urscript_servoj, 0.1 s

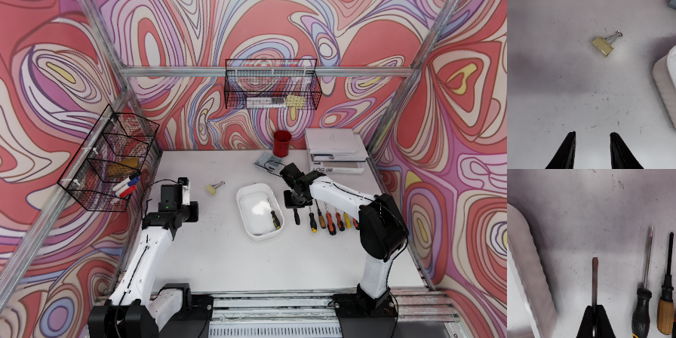R joints 33 109 81 -49 8 29, 358 -106 85, 28 -1 -96, 4 -100 2, 4. L joints 0 61 46 -37 0 1, 296 296 164, 63 -1 -78, -1 -100 1, 31. Camera -129 68 898, 64 -1 -77, -1 -100 0
servoj([0.5783, 1.9050, 1.4207, -0.8502, 0.1483, 0.5032]) # right
rq_move(244) # right
servoj([-0.0043, 1.0631, 0.8058, -0.6398, 0.0061, 0.0155]) # left
rq_move(170) # left

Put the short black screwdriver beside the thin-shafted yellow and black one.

servoj([0.5046, 1.8467, 1.2815, -0.6710, 0.1392, 0.4575]) # right
rq_move(255) # right
rq_move(171) # left
